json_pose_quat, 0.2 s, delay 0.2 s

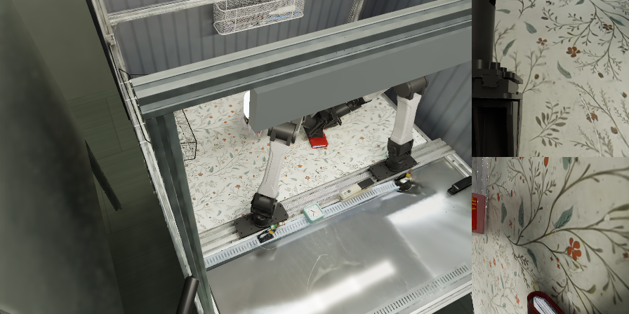R 289 -137 28, 22 82 -53, -15 -51 -85, 0. L 262 -110 32, -23 -82 -53, -97 24 4, 18. Camera -483 624 1173, 55 -24 -80, -40 -91 0
{"right": {"position": [0.289, -0.137, 0.028], "rotation": [0.479, -0.868, 0.117, -0.060], "gripper": 0.000}, "left": {"position": [0.262, -0.110, 0.032], "rotation": [0.393, 0.544, -0.684, 0.286], "gripper": 0.018}}

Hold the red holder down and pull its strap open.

{"right": {"position": [0.287, -0.142, 0.018], "rotation": [0.457, -0.879, 0.129, -0.057]}, "left": {"position": [0.262, -0.116, 0.047], "rotation": [0.409, 0.528, -0.682, 0.299], "gripper": 0.004}}
